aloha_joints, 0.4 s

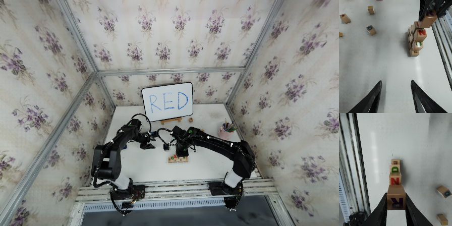R joints 51 98 79 -61 -9 -37, 188 -14 128, 0 24 -97, 100 0 0, 29. L joints -9 92 60 -52 45 79, 268 148 117, -1 -70 -71, -100 0 1, 52. Camera -141 53 910, 66 -2 -76, -4 -100 0
[-0.152, 1.597, 1.043, -0.904, 0.778, 1.384, 0.56, 0.888, 1.709, 1.372, -1.072, -0.159, -0.640, 0.31]

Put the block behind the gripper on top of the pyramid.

[-0.152, 1.597, 1.043, -0.904, 0.778, 1.384, 0.56, 0.889, 1.714, 1.330, -1.026, -0.160, -0.640, 0.00]
